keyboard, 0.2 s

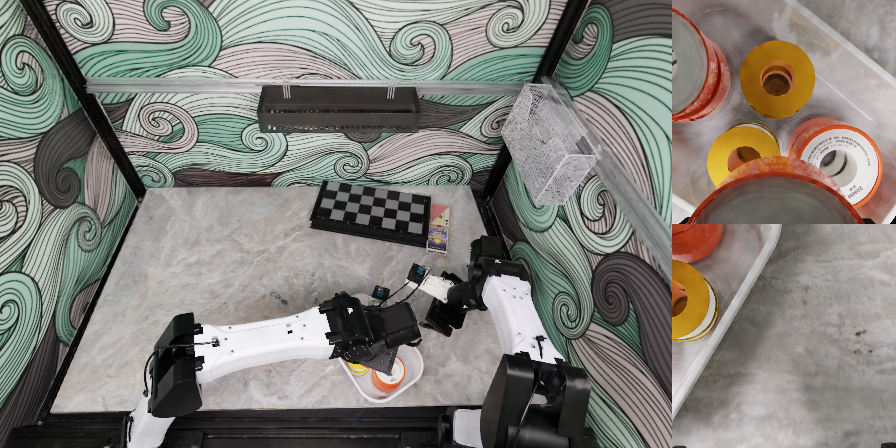R 217 763 395, -41 88 24, 46 -3 89, 80. L 74 750 294, 19 93 30, 93 -7 -37, 67. Camera 888, 0 77 64, 100 -1 0

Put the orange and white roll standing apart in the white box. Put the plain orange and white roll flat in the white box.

R> d24 q1 l1 L> d25 f8 s5 x11
